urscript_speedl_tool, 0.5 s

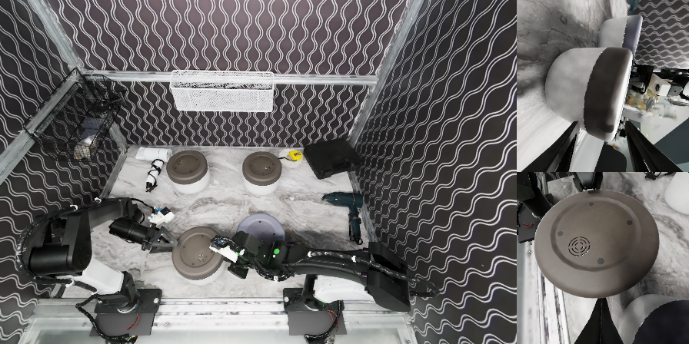R -82 787 258, -65 73 22, 32 0 95, 0. L -268 774 295, 89 40 -19, 40 -91 -5, 60. Camera 885, 2 78 62, 100 -3 0

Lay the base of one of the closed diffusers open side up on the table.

speedl(in_tool([0.001, 0.000, -0.001, 0.00, 0.01, 0.00]), a=5) # right
rq_move(255) # right
speedl(in_tool([0.000, -0.001, 0.000, 0.01, 0.00, 0.00]), a=5) # left
rq_move(90) # left
